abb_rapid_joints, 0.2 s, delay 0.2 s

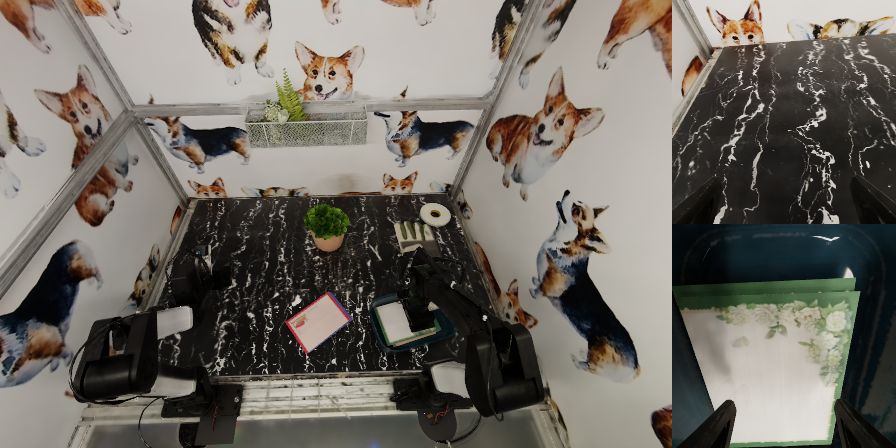R joints 9 74 45 -61 2 89, 190 -278 60, 0 -5 -100, -98 -20 1, 74. L joints 7 82 21 35 4 7, 371 344 85, 89 5 -45, 2 -100 -8, 93. Camera -128 -49 884, 64 -1 -77, -3 -100 -1
T_ROB_R: MoveAbsJ [8.6,73.7,44.5,-60.5,2.2,88.8], vmax, fine, tool0;
T_ROB_R: g_MoveTo 73.6;
T_ROB_L: MoveAbsJ [7.4,82.4,21.3,34.8,4.1,6.7], vmax, fine, tool0;
T_ROB_L: g_MoveTo 92.6;

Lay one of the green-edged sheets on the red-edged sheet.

T_ROB_R: MoveAbsJ [7.8,76.9,38.2,-48.7,1.1,87.2], vmax, fine, tool0;
T_ROB_R: g_MoveTo 73.5;
